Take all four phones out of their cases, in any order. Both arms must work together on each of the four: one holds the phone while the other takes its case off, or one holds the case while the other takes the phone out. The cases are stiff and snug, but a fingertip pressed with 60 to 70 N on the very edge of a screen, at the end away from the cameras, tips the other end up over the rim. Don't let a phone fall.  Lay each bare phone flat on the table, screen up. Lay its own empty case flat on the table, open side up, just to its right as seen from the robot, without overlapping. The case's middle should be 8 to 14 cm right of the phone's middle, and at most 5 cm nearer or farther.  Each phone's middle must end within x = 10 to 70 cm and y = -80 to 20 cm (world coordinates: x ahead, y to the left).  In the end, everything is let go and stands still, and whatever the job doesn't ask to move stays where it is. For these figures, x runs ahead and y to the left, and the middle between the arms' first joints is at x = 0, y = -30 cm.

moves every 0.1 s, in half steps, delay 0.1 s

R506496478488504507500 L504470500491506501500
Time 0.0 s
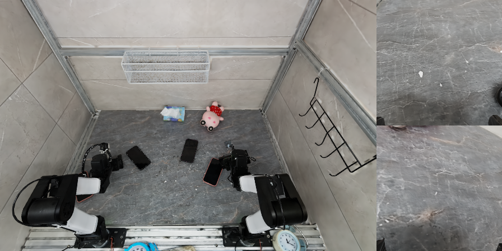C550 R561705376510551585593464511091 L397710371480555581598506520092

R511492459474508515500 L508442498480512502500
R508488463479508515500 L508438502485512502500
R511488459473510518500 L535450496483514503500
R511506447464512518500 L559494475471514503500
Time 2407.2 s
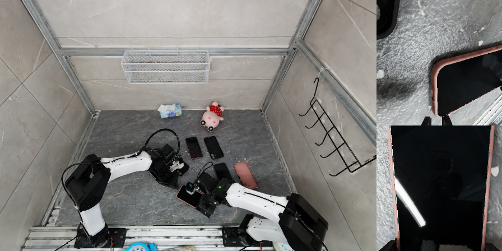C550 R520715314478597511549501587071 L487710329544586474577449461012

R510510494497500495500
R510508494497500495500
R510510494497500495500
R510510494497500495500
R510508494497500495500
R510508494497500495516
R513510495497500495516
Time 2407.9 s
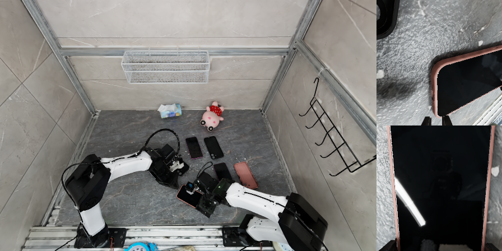C550 R520715315478597511549501587074 L487710329544586474577449461012

R511510491497500495509
R509510488495498496500
R509510488495498496500
R509510488495498496500
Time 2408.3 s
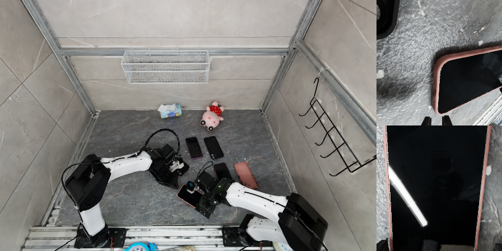C550 R520715315479597512550500586086 L487710329544586474577449461012

R507512489495496496500
R506512490494494494500
R506512490494494494500
R506512490495494496500
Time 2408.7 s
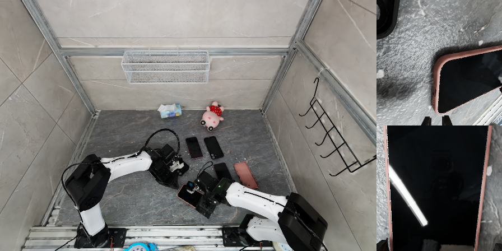C550 R520715315479597512550500587086 L487710329544586474577449461012

R505508493496496498500
R505508493496496498500
R505508493495498496500
R505508493495498496500
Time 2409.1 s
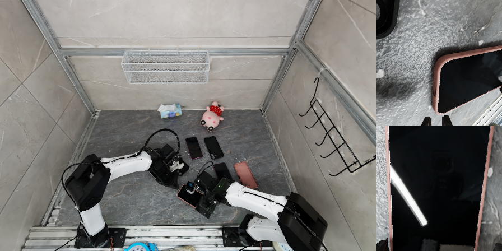C550 R520715315479597512549500587086 L487710329544586474577449461012

R505508493
R505506493
R505506493
R505506493
R505506493496498498495
R505506493496498498495
R505508493496498498490
R508508493497498495490
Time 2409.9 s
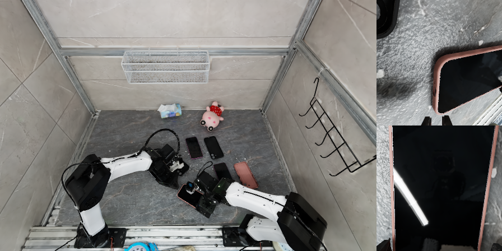C550 R520715315478597510548502588079 L487710329544586474577449461012

R509508495497500495490
R511510498500500493492
R512510500500500493495
R512508500500500493495
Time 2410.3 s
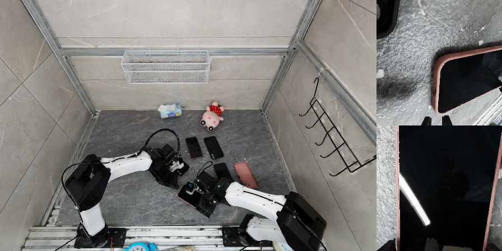C550 R519715314477597509548503588073 L487710329544586474577449461012

R511508498500500493505
R512508500500500493500
R511508498500500493500
R511508498500500493500
R512508500500500493500
R511508498500500493500
R511508498500500493500
R512508500500500493500
R512510500500500493514
R511508498500500493506
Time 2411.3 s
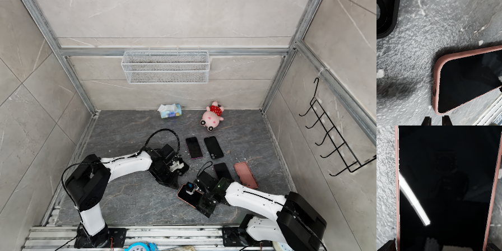C550 R520715315478597510548502588077 L487710329544586474577449461012

R511510498499500494500
R508510493
R510510494
R510510494
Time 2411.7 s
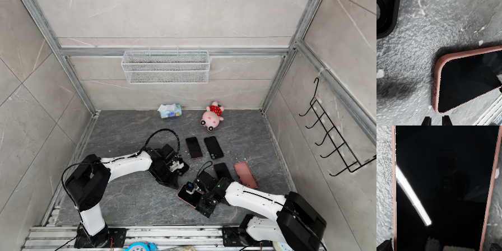C550 R520715315478597510548502588079 L487710329544586474577449461012

R510510494
R508498493
R505486493496500498500
R501486495493500492510
R495484499493502488510
R489482504493504483506
R480476514500504493500
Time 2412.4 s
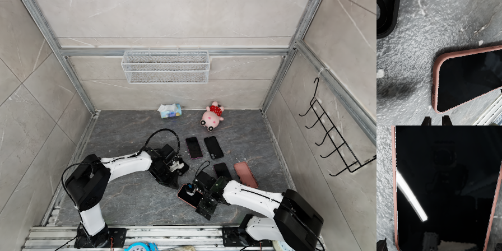C550 R521716313485599505548503588088 L487710329544586474577449461012

R481476516504506500500
R488480512504506502500
R488482512505504504500
R485482514505504504500
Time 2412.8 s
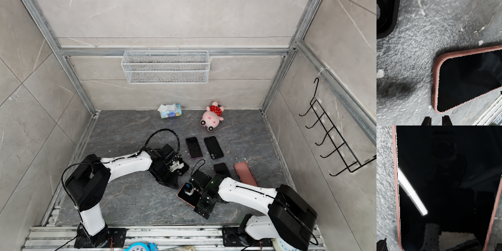C550 R521715313489599504548502588088 L487710329544586474577449461012

R483482515506504506500
R484484512506504506500
R491490508
R495494503
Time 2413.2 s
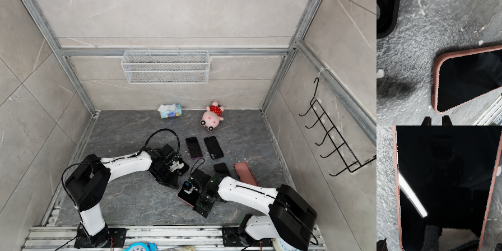C550 R519713314488599505549501587088 L487710329544586474577449461012

R496494505
R495496503
R497496502
R497498502
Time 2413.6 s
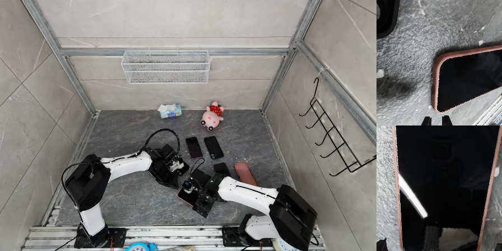C550 R519713315488599506550501587088 L487710329544586474577449461012

hold
hold
R498506501
R500512500
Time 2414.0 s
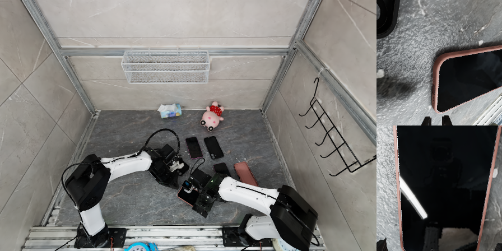C550 R519713315487599507550501587088 L487710329544586474577449461012

R502518499
R503524498
R508532493
R511532491495498496500
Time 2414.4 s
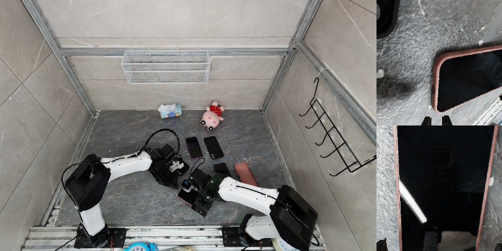C550 R517713316485598508550500587088 L487710329544586474577449461012

R511528491494498494500
R511520491495498496500
R511518491495500496500
R512516493495500496500
